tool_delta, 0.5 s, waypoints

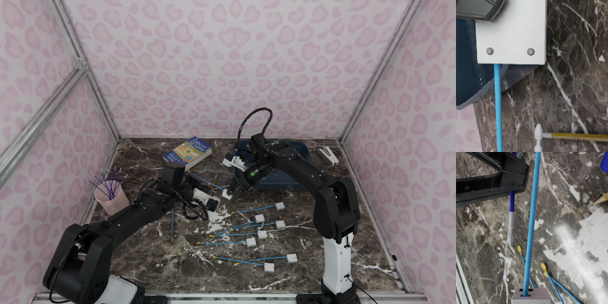R 31 730 461, -71 66 -24, 43 67 60, 16. L -58 745 481, 62 59 51, -28 78 -56, 1. Camera 890, 2 75 66, 100 -3 0

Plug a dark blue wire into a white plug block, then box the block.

R500500500500500500484 L503498501501502500499
